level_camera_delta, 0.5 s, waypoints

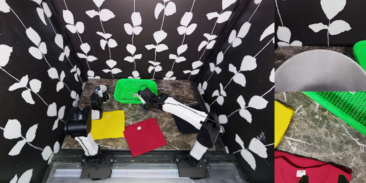R 55 700 423, -26 89 38, 85 3 52, 39. L -280 729 594, -5 17 98, 100 1 5, 77. Camera 880, 1 77 63, 100 -1 0

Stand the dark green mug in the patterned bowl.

R495525493502549496503 L487497509505494499459
